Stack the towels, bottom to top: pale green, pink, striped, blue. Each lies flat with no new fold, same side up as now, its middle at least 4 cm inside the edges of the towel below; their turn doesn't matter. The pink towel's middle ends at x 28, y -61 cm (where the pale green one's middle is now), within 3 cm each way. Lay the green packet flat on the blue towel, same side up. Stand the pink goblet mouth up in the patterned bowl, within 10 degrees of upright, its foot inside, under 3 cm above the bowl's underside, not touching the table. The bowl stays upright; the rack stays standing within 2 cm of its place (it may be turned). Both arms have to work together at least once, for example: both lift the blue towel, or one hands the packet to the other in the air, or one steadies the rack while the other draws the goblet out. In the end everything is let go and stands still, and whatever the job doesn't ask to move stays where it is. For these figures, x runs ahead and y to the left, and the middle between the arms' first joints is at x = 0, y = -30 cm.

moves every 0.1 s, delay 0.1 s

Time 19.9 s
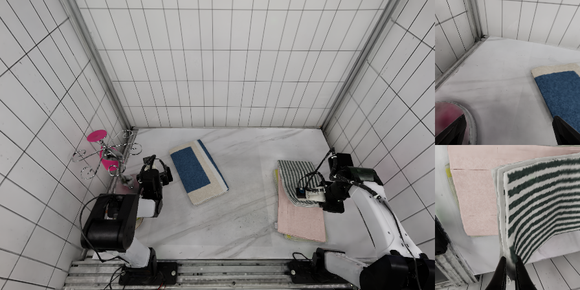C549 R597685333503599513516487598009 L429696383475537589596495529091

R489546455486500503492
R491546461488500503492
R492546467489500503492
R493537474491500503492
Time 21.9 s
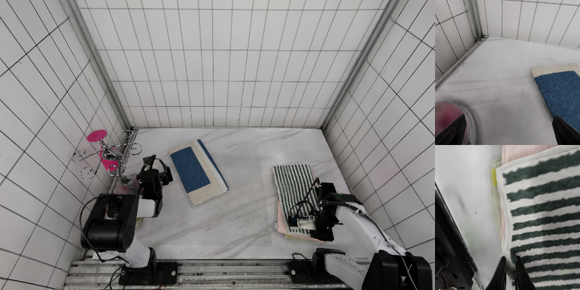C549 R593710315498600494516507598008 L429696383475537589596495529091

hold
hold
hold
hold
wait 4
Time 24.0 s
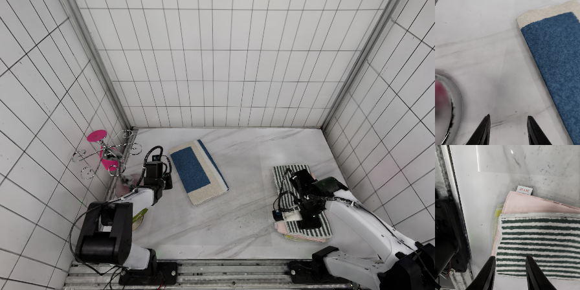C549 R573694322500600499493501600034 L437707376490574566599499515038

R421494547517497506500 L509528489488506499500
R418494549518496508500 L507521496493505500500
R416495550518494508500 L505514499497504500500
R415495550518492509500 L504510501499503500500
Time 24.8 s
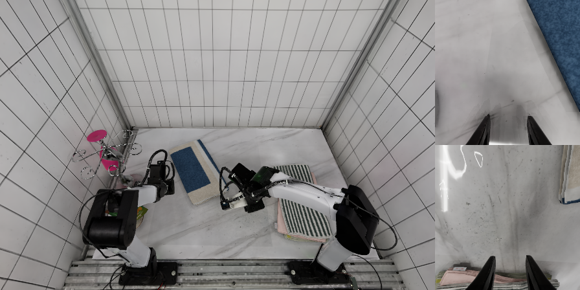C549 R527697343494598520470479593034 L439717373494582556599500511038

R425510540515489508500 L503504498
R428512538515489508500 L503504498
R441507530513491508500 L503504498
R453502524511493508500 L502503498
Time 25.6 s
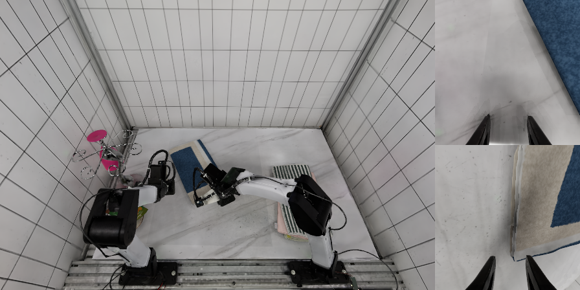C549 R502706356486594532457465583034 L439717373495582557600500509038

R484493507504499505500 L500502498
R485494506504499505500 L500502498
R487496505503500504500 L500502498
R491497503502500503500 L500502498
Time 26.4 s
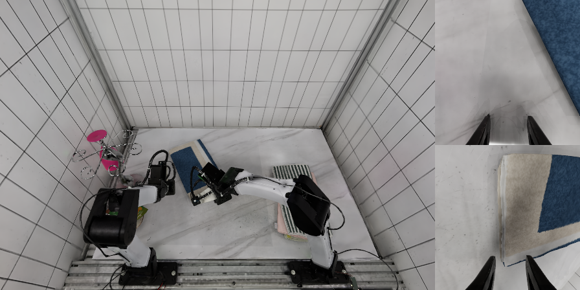C549 R498704357482592535457460581034 L440717373495582556600500509038

hold
R498510503 L500501499
R495520507 L499502499
R494528509 L499503499
R494531511500501500500 L500504499
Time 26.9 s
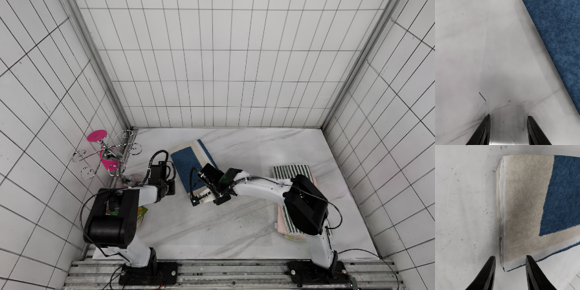C549 R496707358482592535457461581034 L440717373495582556600500509038

R496526509 L499503499
R497522507 L499503499
R500518504 L499503498
R503518502 L499503498
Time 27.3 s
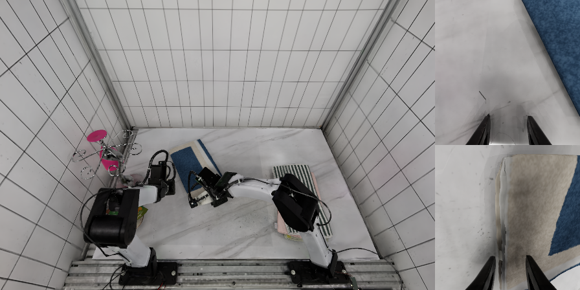C549 R493715360481591536458459581034 L440717373495582557600500509038

R506517500 L499503498
R508519498 L499503498
R509519497497501497466 L499503498
R510519496497501496466 L499503497
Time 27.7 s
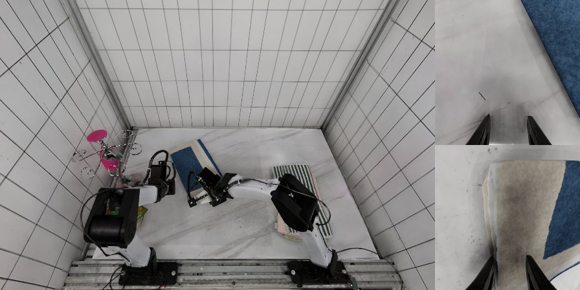C549 R492716361479590538459457580014 L440717373495582557600500508038

R510517495497501496487 L499503497
R512517494496500496492 L499503497
R513518494495501495492 L499503497
R513518494495501495492 L499503497
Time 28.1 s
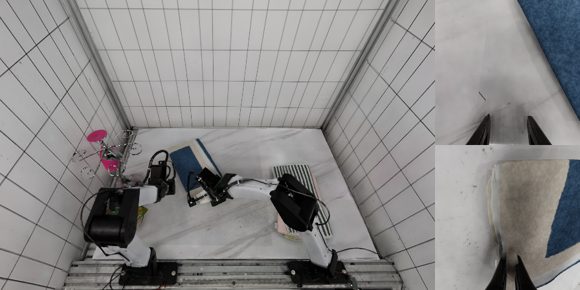C549 R492715362479589539459455580008 L440717373495582557600500508038

R509502501496500495492 L499503497
R504485509496500496492 L499503497
R503466521498500497492 L499503497
R503448531501500499492 L499503497
R504432539504500502492 L499503497
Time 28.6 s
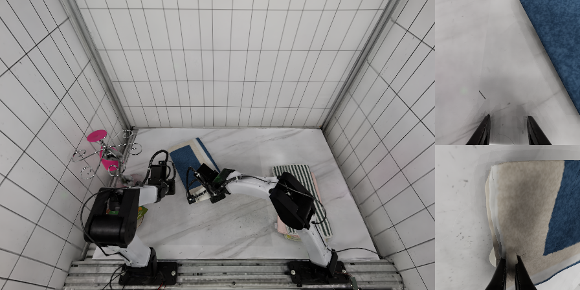C549 R492712365482591537458459581008 L440717373495582557600500508038

R505426542506500503492 L500503497
R506426540507499503492 L499503497
R507429537507498502492 L499503497
R507428532509498503492 L500503497
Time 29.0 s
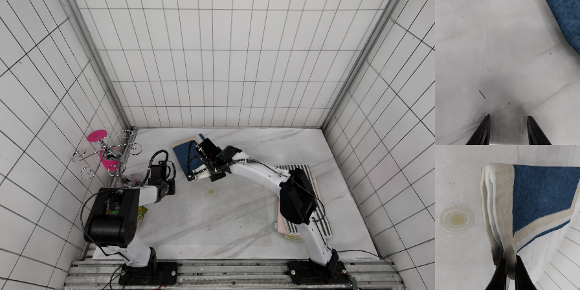C549 R491689380477587544462450578008 L440717373495582557600500508038

R506426529512498504492 L499503497
R506422523516497506492 L499503497
R505418521520497508492 L499503497
R508418520522498509492 L499503497
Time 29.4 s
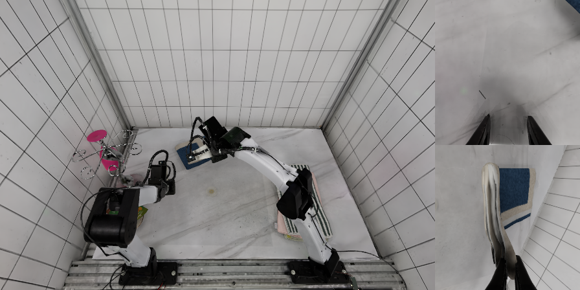C549 R491669390472579554464439571008 L440717373495582557600500508038

R511409520524499512492 L499503497
R527408523523503513492 L499503497
R542406525522505513492 L499503497
R562419525517509510492 L499503497
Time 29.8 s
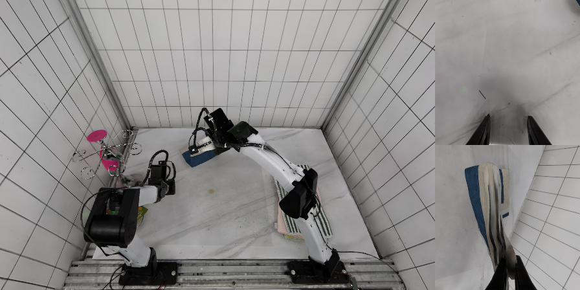C549 R495657395468572562465430563008 L440717373495582557600500508038

R574438525511511507492 L499503497
R578455523506511504492 L499503497
R578463520504510503492 L499503497
R576467516502509503492 L499503497
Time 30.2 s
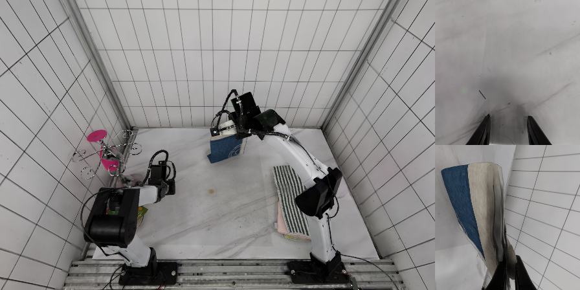C549 R518646406476567570476426563008 L440717373495582557600500508038

R575466512502508503492 L499503497
R575464508502508503492 L499503497
R576462505503509502492 L499503497
R576460500504510503492 L499503496
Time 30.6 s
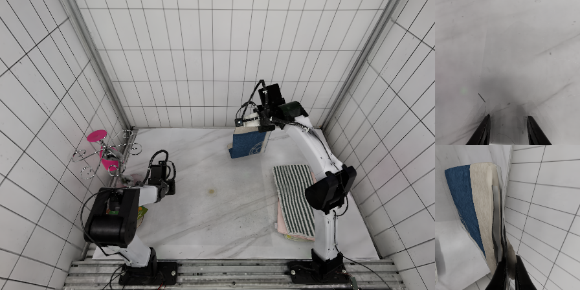C549 R544647414487572568483431571008 L440717373495582557600500508038

R576461496505510503492 L499503496
R576462492505510503492 L499503497
R576463490505511502492 L499503496
R574466489505511501492 L499503496
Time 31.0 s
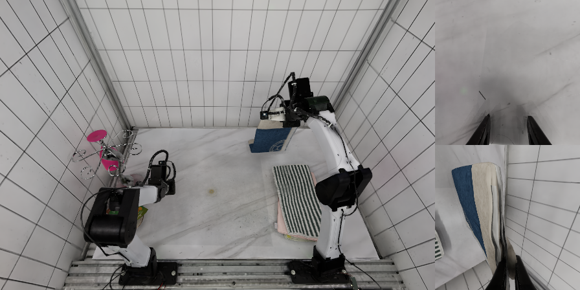C549 R571645416497575566495434575008 L440717373495582557600500508038

R571469489505510501492 L499503496
R555467491506507501492 L499503496
R540465492507505501492 L499503496
R518468495508501500492 L499503496
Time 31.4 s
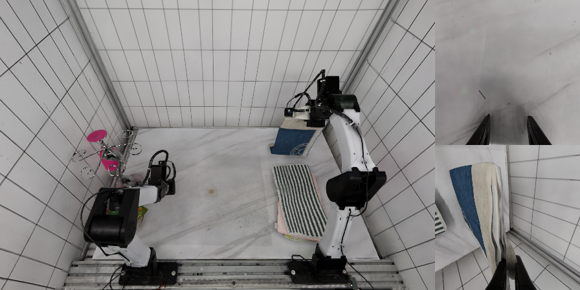C549 R596644414507577563506436577008 L440717373495582557600500508038

R502477498506498500492 L499503496
R496484499505497501492 L499503496
R496484499505497501492 L499503496
R496483500506498501492 L499503496
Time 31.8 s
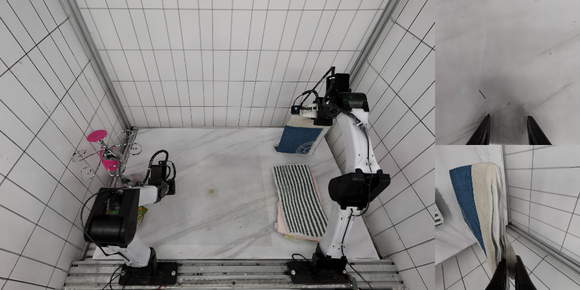C549 R599641413508576564507435576008 L440717373495582557600500508038

R497483500506498501492 L499503496
R497483500506498501492 L499503496
R498483500506499500492 L499503496
R499484499505499500492 L499503496
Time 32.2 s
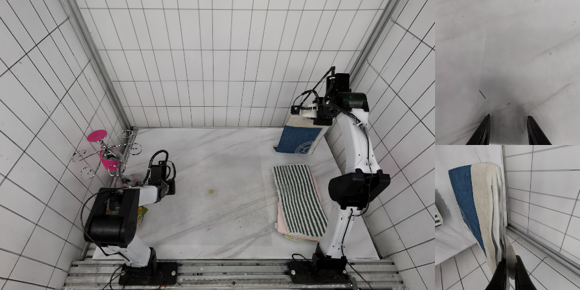C549 R598641414507576565507435575008 L440717373495582557600500508038

R500486498504500500492 L499503496
R500489498503500500492 L499503496
R500492499 L499503496
R500495500 L499503497
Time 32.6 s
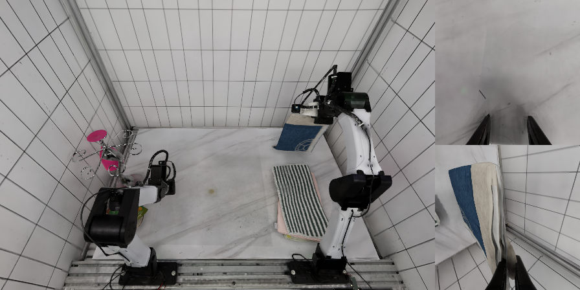C549 R598638413506574567506433574008 L440717373495582557600500508038

R501497500 L499503497
L499503496
L499503496
R501502500 L499503496
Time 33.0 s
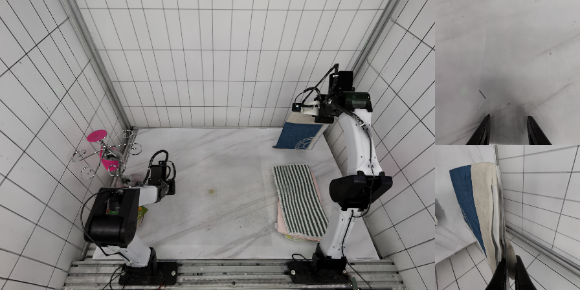C549 R598637413506573568506431572008 L440717373495582557600500508038

R501503500 L499503496
R500503500 L500503496
R500502500 L499503496
R500502500 L499503496
R501502500 L500503496
R501503500 L499503497
R501503500 L499503496
R500503500 L500503496
R500503500 L500503496
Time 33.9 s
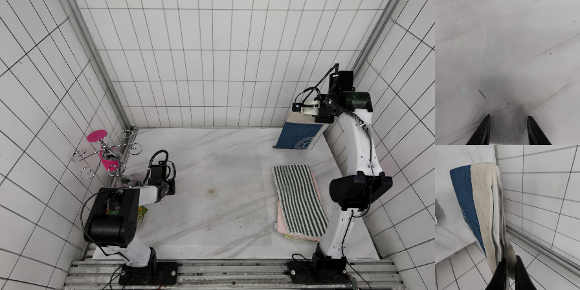C549 R598636413506573569506431572008 L440717373495582557600500508038

R501503500 L499503496
R501503501 L500503496
R500503501 L500503496
R499502490497500500492 L500497497
R498502478494500500492 L500492497
R496501457489500501492 L502477492
R494497438486500501492 L504461488
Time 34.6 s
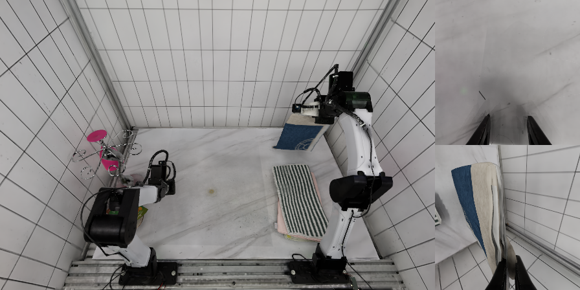C549 R598638411506575566506434575008 L440717373495582557600500508038

R492497426485500502492 L505458475496503510505
R491501422483500502492 L505459468496506520505
R490515423482501502492 L499466466496508531509
R489527427482500502492 L490472467497508539506
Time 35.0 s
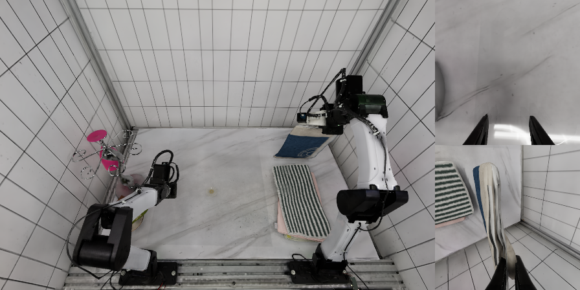C549 R597636391505583556507444582008 L444710363491586551600509501043

R490540430482500502492 L482473472500508543509
R491541436485500502492 L479470476503508545506
R491543441486500502492 L479465483507508546505
R491544445488500502492 L481461489511509545500
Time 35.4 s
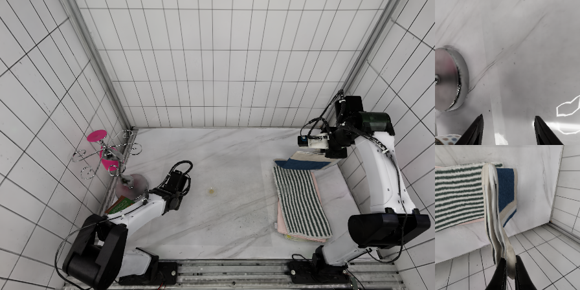C549 R595649366504593538508462592008 L444705352463578550585550484054

R491546447488500502492 L484466492513510545500
R491546447488500502492 L487472494515510544500
R491546448488500502492 L490481493517511543500
R491547447487500502492 L494489493520511541500
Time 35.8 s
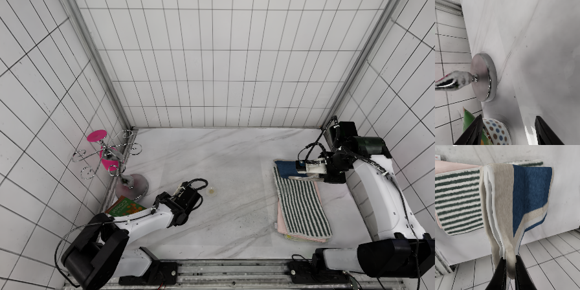C549 R593661351503596528508472596008 L442703347445559559556579474054

R491549446486500502492 L494490490522511537500
R491550444485500503492 L495488490525511531500
R492551445485500503492 L498482495525508521500
R492552447484500503492 L501479500523505512500
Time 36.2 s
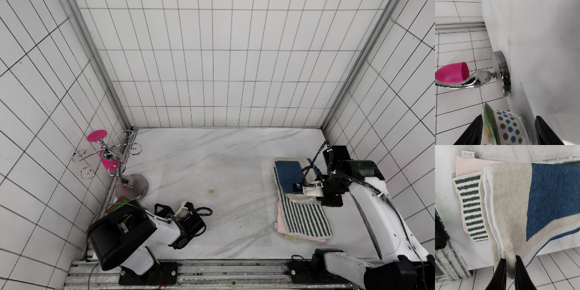C549 R592676335503599517508483598008 L437708339438530573513595473054

R491552453485500503492 L507477506520501503500
R491552458486500503492 L507479507517500499500
R492552463487500503492 L507482507513499498500
R493551467488500503492 L506484507511499497500
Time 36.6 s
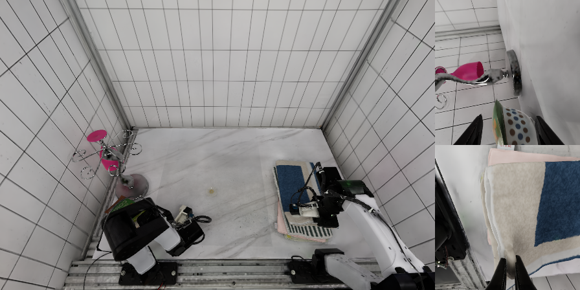C549 R591692322502600504509495600008 L437706338439517578504598482055

R494542474490500503492 L506486506510499498500
R494532479491500503492 L506487506509499498500
R495519485494500502492 L505489505508499498500
R495511487495500502492 L504492504506500497500
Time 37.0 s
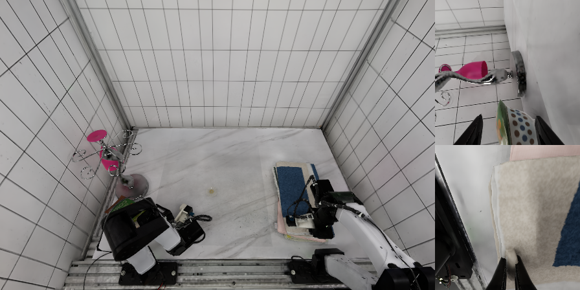C549 R590704316501600498509502600008 L438704339439513578503599487055

R496507488495500502520 L503495502504500497500
R496505488495500502520 L501498501
R496505488494500502516
R496505486494500502500
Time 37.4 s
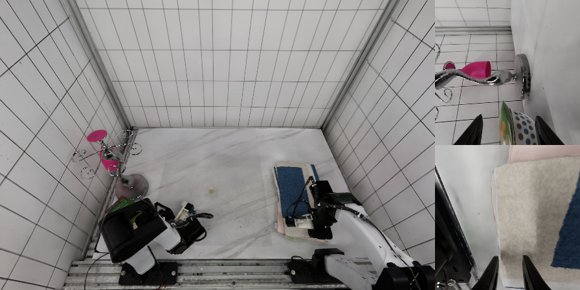C549 R590705316501600499509501600027 L439702340439510579507599492055

R497505487494499501500 L499502499
R498503489495499501500 L499501499
R499494492496500501500 L499501499
R500486494
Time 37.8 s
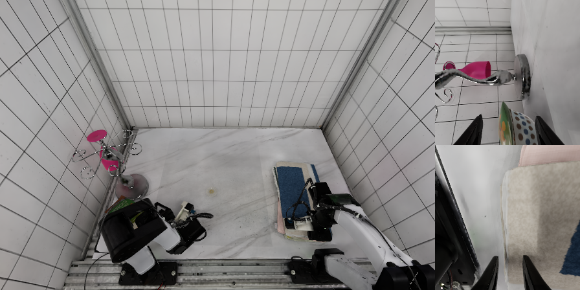C549 R589706314499600495509506599027 L439702340439510579507599492055

R500474496 L499501499
R501463498
R501470498
R501482497
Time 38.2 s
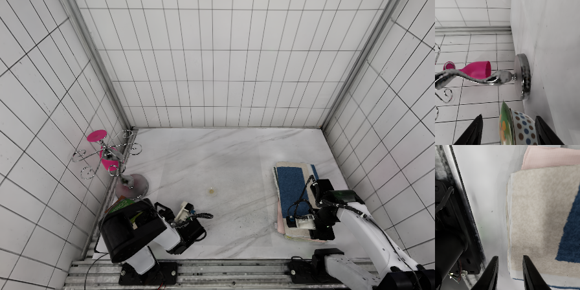C549 R588698314499600495509505599027 L439702340439510579506599492055

R501494494
R501496497
R501496500
R501496502
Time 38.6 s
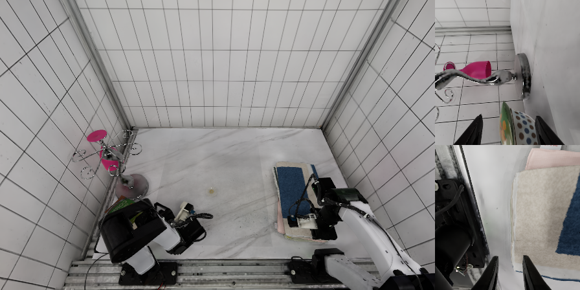C549 R589697312499600492509508599027 L438702340439510579505599491055

R501496503
R501497503
R501498502
hold
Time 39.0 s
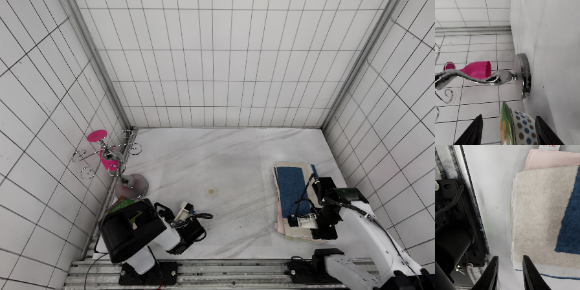C549 R588697312499600493509507599027 L438702340439510579505599491055

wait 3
L495500500500498500500
L491500500500495500500
L483500499500491500500
L476499499500488500500
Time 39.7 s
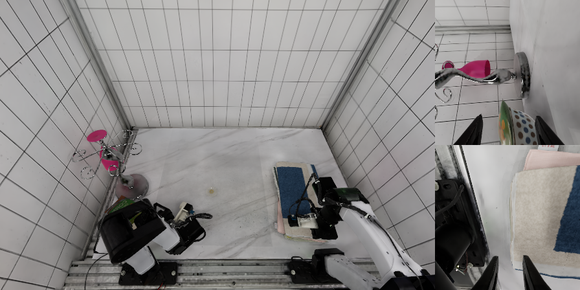C549 R589697313499600493509507599027 L437702339438511578506599491055

L473499498500486500500
L473499498500486500500
L477499497500487501500
L480499497499488501500
